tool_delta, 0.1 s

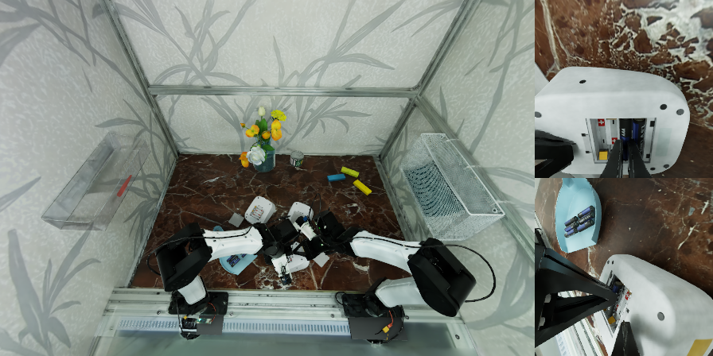R 110 830 300, -71 70 0, 59 61 53, 0. L 59 847 290, 32 94 8, -91 33 -25, 6. Camera 892, 0 78 62, 100 0 0

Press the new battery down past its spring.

R490512502494496504500 L501505510495501500499
